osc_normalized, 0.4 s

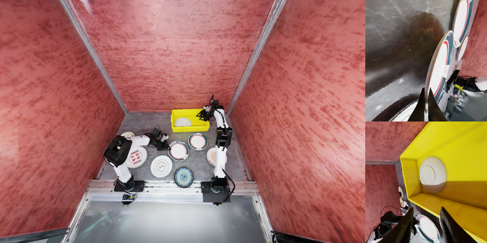R 539 -214 165, 27 70 -65, -8 -66 -75, 43. L 272 44 53, -7 -73 -68, -5 -68 73, 6. Camera -129 -65 924, 63 0 -78, 1 -100 1

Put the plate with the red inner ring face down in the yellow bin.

[-0.264, 0.118, 0.102, 0.045, 0.373, -0.194, 0.07, -0.065, 0.016, 0.249, 0.169, -0.302, -0.026, 1.00]
